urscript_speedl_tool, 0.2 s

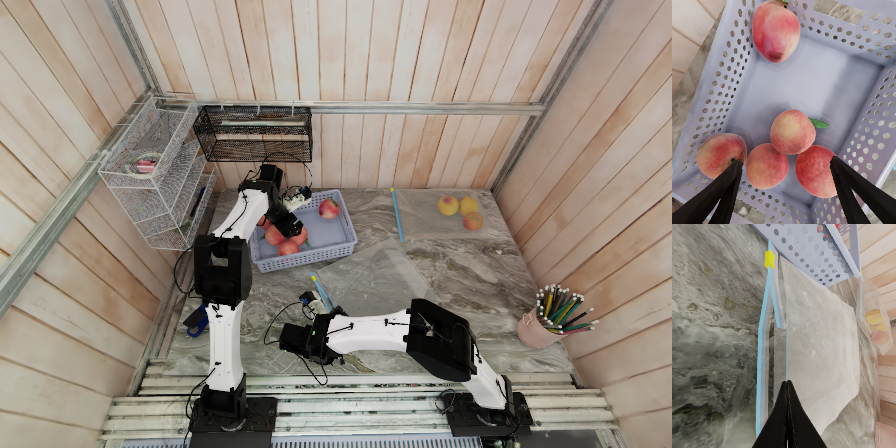R 14 829 348, 20 65 73, 72 -61 35, 1. L -143 764 630, 24 91 34, 63 12 -77, 91. Camera 882, 1 77 63, 100 -1 0

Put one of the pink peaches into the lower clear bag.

speedl(in_tool([0.029, 0.118, -0.087, 0.27, 0.02, 0.17]), a=5) # right
rq_move(255) # right
speedl(in_tool([-0.002, 0.006, 0.098, -0.14, -0.15, -0.01]), a=5) # left
rq_move(4) # left
